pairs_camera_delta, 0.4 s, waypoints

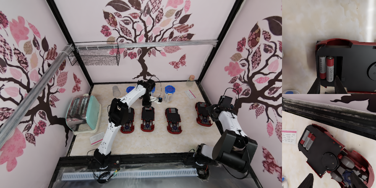R 513 137 827, 28 15 95, 37 90 -25, 55. L 59 95 921, 19 62 76, -8 78 -62, 23. Camera 860, -3 -65 -76

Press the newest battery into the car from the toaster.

R: position x=+0 y=+0 z=+0 rotation rx=+0.0 ry=+0.0 rz=-0.1 grip=+1 | L: position x=+1 y=+6 z=+6 rotation rx=-1.2 ry=-0.9 rz=+0.6 grip=-23
